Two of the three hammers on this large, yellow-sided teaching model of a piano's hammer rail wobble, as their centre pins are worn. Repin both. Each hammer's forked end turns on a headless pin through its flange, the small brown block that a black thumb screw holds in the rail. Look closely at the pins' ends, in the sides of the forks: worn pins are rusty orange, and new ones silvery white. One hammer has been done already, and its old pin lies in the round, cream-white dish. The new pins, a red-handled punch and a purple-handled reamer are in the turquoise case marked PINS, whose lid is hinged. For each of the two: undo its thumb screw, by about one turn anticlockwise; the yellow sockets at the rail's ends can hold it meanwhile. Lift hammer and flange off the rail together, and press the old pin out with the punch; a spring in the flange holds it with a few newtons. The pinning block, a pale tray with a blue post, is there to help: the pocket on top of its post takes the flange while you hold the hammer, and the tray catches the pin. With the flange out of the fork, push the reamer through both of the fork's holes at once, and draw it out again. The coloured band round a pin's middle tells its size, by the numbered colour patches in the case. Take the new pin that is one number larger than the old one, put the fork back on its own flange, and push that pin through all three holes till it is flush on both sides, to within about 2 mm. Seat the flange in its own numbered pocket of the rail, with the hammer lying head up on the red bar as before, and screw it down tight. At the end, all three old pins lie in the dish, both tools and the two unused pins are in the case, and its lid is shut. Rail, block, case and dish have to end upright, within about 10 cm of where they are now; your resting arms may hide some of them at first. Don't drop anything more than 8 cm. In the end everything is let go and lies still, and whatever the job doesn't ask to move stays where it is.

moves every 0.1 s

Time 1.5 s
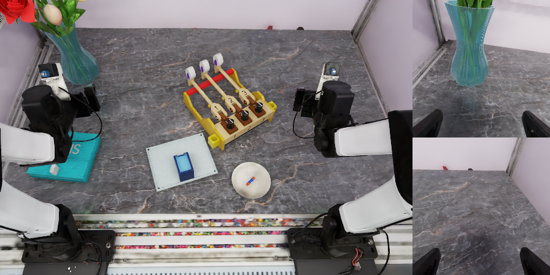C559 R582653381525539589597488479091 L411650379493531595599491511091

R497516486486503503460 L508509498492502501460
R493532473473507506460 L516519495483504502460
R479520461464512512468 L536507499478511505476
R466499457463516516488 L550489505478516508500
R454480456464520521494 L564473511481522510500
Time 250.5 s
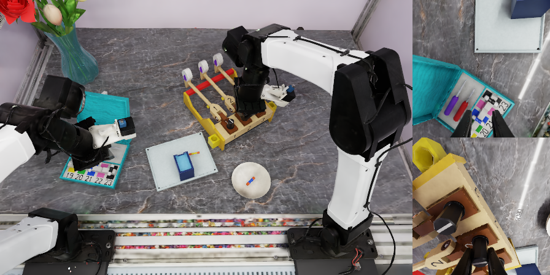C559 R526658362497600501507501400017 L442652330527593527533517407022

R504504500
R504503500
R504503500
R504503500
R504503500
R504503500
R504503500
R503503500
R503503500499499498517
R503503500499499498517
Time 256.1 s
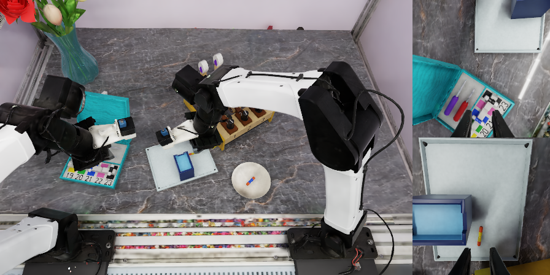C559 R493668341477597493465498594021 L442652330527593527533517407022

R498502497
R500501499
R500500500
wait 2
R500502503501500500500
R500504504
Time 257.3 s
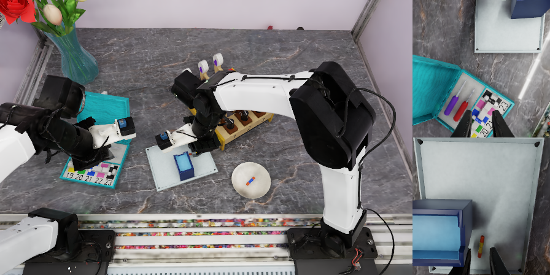C559 R492672341476597491464500593021 L442652330527593527533517407022

R503509504
R503508503
R504508502
R503506502
R503504503
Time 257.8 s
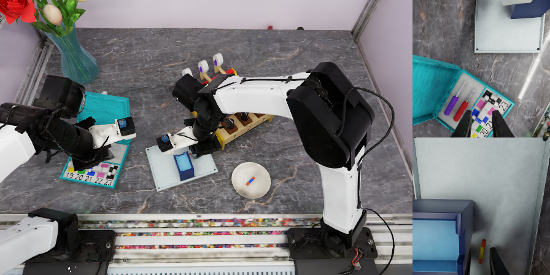C559 R492674341476597491464499593021 L442652330527593527533517407022

R502502503
R503502503
R503502503
R503502502
R502502502
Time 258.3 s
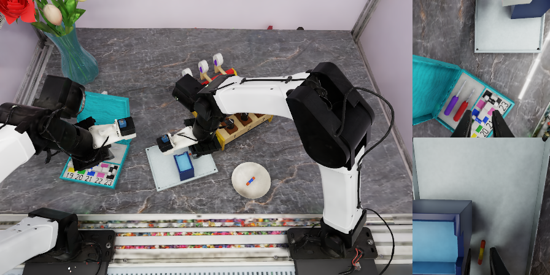C559 R492674341476597492464499593021 L442652330527593527533517407022

R502501502
R502501501
hold
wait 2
R500500500500500499492
R500500500500500499492
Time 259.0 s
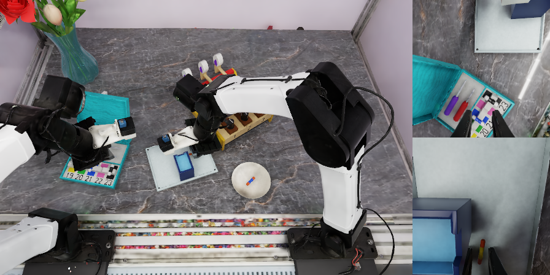C559 R493674341476597491464499593015 L442652330527593527533517407022

R500500501500500499488
R500500501500500499490
R500500502501500500493
R499500502
R499500502
R499500502
R499500502
R499499502
R500500502
R499499502
R499500502
R499499502
R500500502
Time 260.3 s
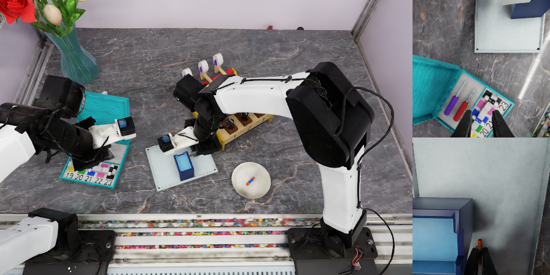C559 R493674341476597491464500593004 L442652330527593527533517407022

hold
hold
hold
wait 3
R504492495497500498497
R507485492496500497497
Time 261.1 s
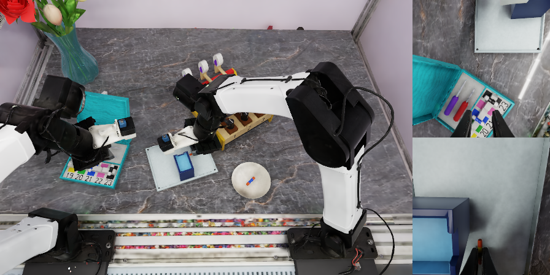C559 R493674341477597492464499593004 L442652330527593527533517407022

R506473494497501497497
R502462498499501499497
R513462493502510500497
R527464486503519500497
R552470469502529497497
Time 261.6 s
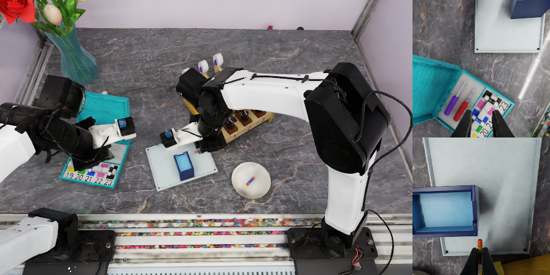C559 R499667338480598494473500596003 L442652330527593527533517407022

R565475460501537496497
R570480456501540496497
R569482457502542498497
R554493467503536501497
R542504474502530502497
